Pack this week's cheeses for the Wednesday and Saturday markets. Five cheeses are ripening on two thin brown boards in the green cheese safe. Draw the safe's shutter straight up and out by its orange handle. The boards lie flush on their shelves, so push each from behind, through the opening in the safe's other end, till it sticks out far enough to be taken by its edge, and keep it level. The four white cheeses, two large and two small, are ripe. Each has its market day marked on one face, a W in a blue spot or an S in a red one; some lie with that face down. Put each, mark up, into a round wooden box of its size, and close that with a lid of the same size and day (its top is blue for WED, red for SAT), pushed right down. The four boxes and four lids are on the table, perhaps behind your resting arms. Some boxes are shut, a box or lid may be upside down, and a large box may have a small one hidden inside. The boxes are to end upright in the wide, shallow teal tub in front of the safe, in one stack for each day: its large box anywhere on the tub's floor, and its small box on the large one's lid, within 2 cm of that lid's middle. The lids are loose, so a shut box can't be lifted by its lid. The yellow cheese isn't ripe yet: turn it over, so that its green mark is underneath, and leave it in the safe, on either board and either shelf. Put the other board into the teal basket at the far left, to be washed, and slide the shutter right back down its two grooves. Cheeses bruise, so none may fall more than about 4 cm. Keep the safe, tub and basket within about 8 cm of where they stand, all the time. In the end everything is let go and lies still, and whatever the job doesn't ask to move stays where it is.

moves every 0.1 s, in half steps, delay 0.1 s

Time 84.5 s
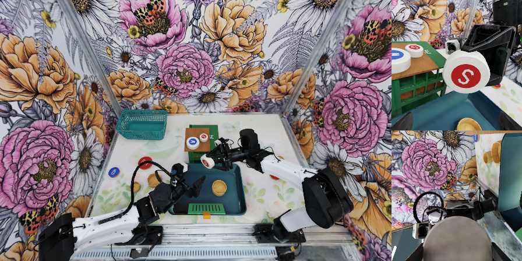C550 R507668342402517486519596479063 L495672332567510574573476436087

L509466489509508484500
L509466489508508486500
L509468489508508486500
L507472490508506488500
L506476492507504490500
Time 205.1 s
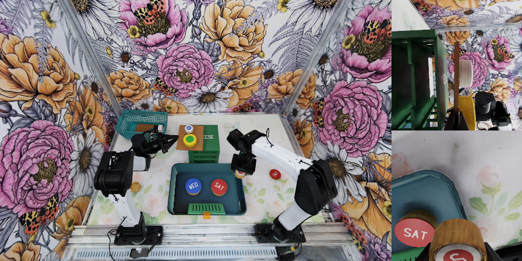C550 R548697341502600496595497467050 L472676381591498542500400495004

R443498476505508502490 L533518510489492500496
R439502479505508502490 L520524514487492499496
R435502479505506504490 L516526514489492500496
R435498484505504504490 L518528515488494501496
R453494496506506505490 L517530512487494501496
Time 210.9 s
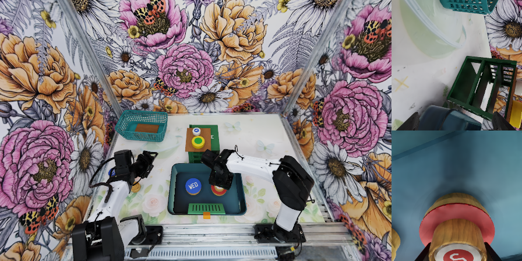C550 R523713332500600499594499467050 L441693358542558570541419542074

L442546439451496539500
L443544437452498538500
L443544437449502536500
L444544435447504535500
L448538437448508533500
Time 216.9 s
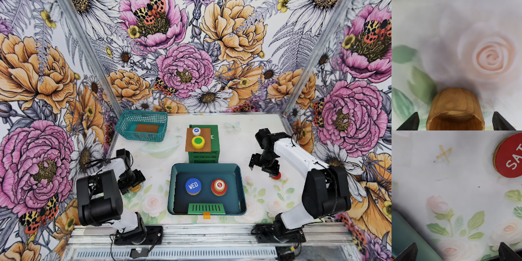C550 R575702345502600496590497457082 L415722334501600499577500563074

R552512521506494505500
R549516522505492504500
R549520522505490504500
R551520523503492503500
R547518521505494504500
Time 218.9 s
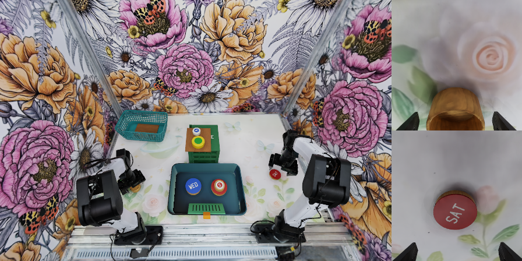C550 R601711350500600496590498457082 L415722334501600499577500563074

R499490517507498503500
R498494510
R498496505
R495498502
R495498502
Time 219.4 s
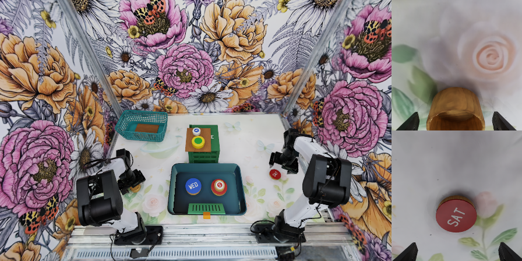C550 R602710352500600498590499457082 L415722334501600499577500563074

R496498500
hold
hold
hold
hold
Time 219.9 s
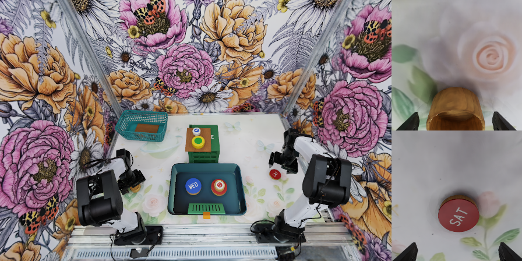C550 R601710352499600499590500457082 L415722334501600499577500563074

R500520500 L500500500499500502467
R502544501 L499500502499500502467
R501562498 L500500500500500500483
R499572493 L497500501500498500493
R500570496 L497488501500498500493
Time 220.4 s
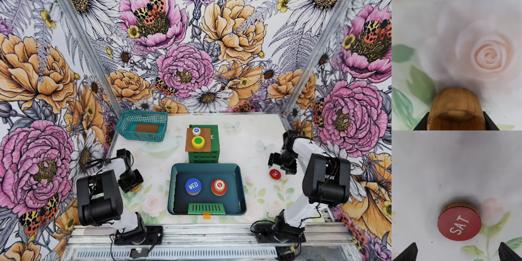C550 R601714353499600500591501458082 L416722334501600499578500563050

R501562498 L497474501500500500493
R501544498 L499450502
R500530496 L497430507
R499520493 L519424506
R499518488 L543428497499498502490
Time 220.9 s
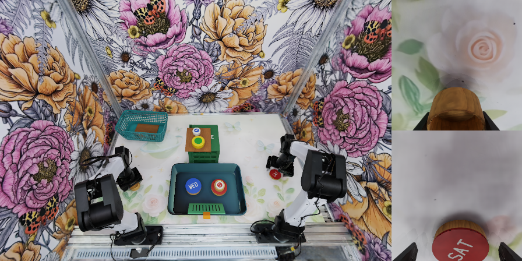C550 R601721354500600501591501458082 L416715334501600500578499563050

R498516486494500499500 L552442491
R499510488 L560452488494494499490
R499504493 L563456491496490500490
L571458493497490501490
L575456495499488502490
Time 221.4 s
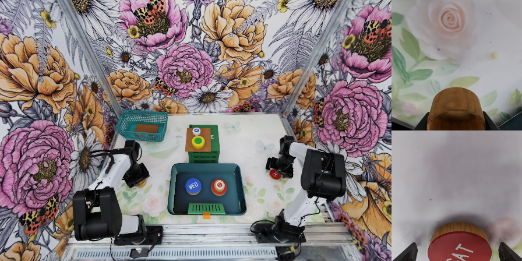C550 R601724352499600499591500458082 L428705333501600499580500560050

L574454496500486500490
L572456497500486500490
L573462498499486502490
L576466497499486502490
L578470498497486501490
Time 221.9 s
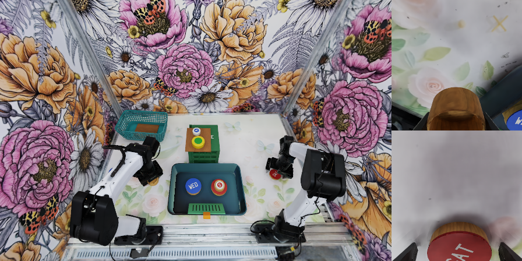C550 R601724352499600499591500458082 L445697333501600500579499561050

L578480498497484501490
L580490499497484503490
L580494497497484503490
L583500500497486501490
L584504503499486502490
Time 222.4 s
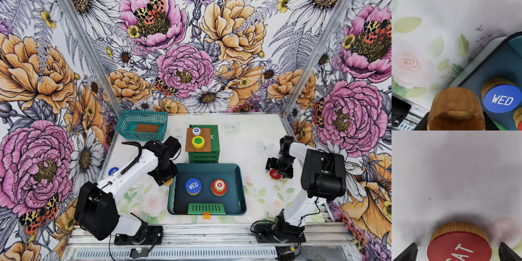C550 R601724352499600499591500458082 L463694331501600500578499562050

L583508505499486502490
L584508508500486500490
L579508510501488498490
L572508511503488499490
L563508511503490499490
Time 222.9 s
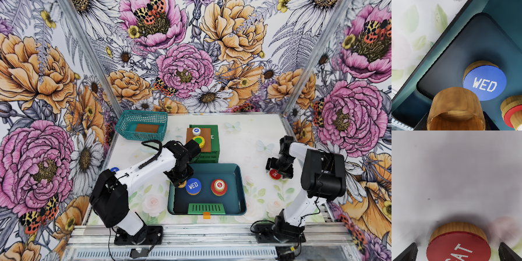C550 R601724352500600499591500458082 L478695330499600498576502565050

L548508511501492498490
L539508511501492498490
L534506511501494498490
L535506509
L533506509
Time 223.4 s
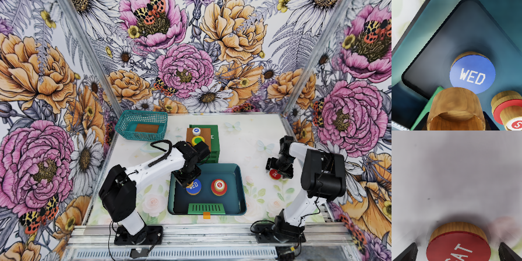C550 R601724352500600499591500458082 L486696330499600499574501567050

L531508510
L529506509
L532506508
L527506508
L521506507
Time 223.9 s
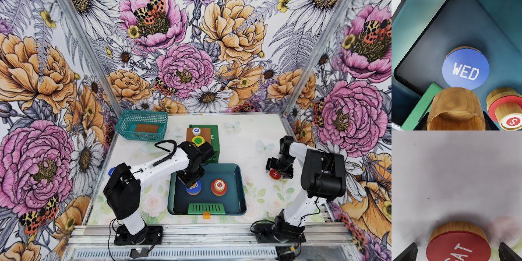C550 R601724352500600499591500458082 L490696330500600499574501568050

L516506509
L514506508
L514506508
L514506508
L510506507
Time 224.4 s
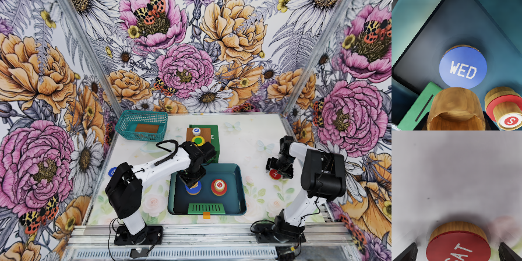C550 R601724352500600499591500458082 L491697330500600499573501568050

L507502503
hold
hold
hold
hold
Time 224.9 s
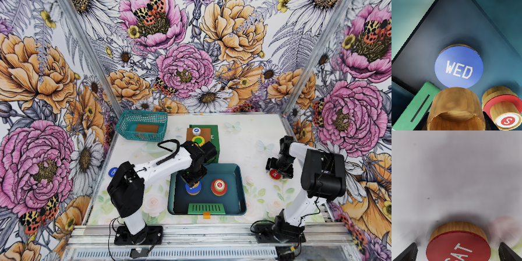C550 R601724352500600499591500457082 L492697331500600499573500568050

hold
R499500502500500500467 L498526505
R502500501500500500467 L495552511
R502500501500500500483 L492570514
R501500503500500500493 L488578512
R499488502500500500493 L492564514
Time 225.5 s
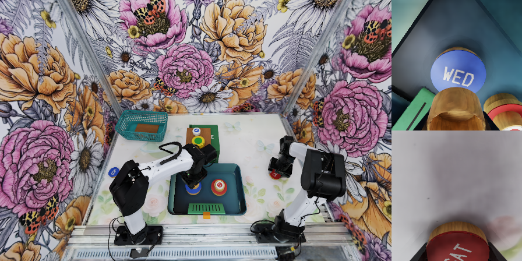C550 R601724352500600499590500457057 L492704331500600498573501568050

R499478502500500500493 L497550512
R501462503 L498538510
R503450508 L495530506
R503448512 L492524503
R502452510 L488518501
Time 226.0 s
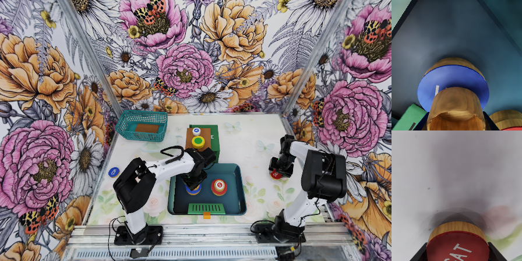C550 R601720351499600497590499457057 L493712333501600499573500569050

R502462505 L489514500
R502466505 L486512498
R503466508 L486510498
R502466510 L484510497
R504464511 L485510495
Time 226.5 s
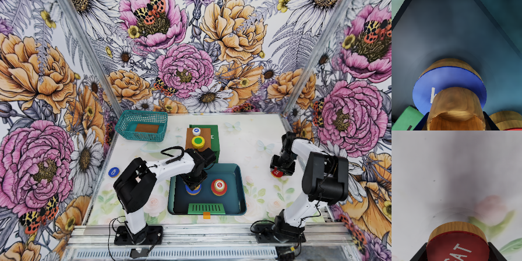C550 R601716351499600496590499457057 L493712333502600500573499568050

R504468511 L486510496
R504474511 L492506499
R502480510 L495504498
R502482510 L495504498
R503482512507500499490 L495504498
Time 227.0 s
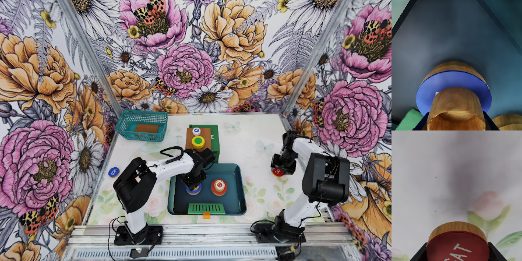C550 R601713351499600496590499457057 L492713333501600499573500568050

R503484512507500499490 L495504498
R502490510 L495504498
R500498504 L495504498
L495504498
L495504498
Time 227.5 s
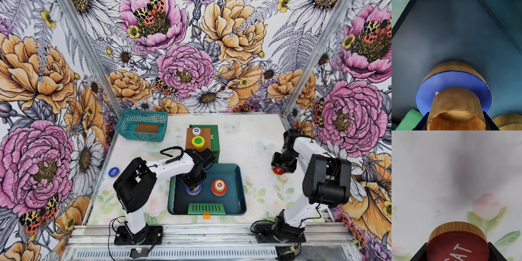C550 R601711352500600499590500457057 L492713333501600499573500568050

L495504498
L495504498
L495504498
L495504498
L495504498501500503518
L495504498501500503518
L496502500501498503513
L504492506
L506492507
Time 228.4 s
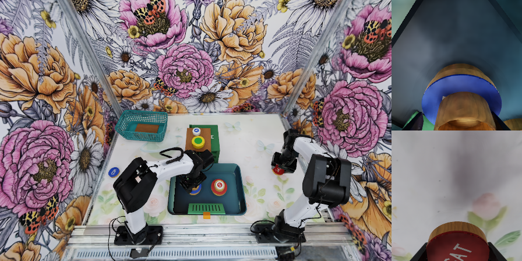C550 R601711352500600499590500457057 L490715332499600498574502568066

L506492507
L506492507
L506492505
L505480504
L502470501
